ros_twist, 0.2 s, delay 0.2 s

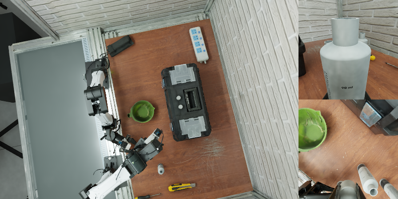R 249 -137 221, 26 28 -92, 73 -69 0, 20. L 174 -176 114, 83 -56 1, -56 -83 2, 34. Camera 260 -65 1332, 1 13 -99, 99 -12 -1

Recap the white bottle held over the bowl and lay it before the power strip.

right_twist: {linear: {x: -0.096, y: -0.058, z: -0.017}, angular: {x: 0.01, y: -0.02, z: 0.14}}
right_gripper: {position: 0.000}
left_twist: {linear: {x: 0.003, y: 0.001, z: -0.017}, angular: {x: 0.03, y: 0.00, z: -0.01}}
left_gripper: {position: 0.000}
